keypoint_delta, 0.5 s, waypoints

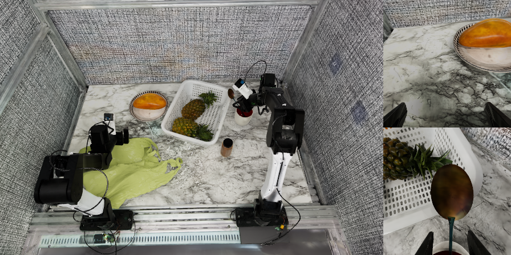R 214 857 707, -58 69 43, 63 4 78, 41. L -359 865 562, -2 47 88, 100 6 -1, 93. Camera 961, -1 84 55, 100 1 0

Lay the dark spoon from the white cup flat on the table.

R497498502505503508501500500
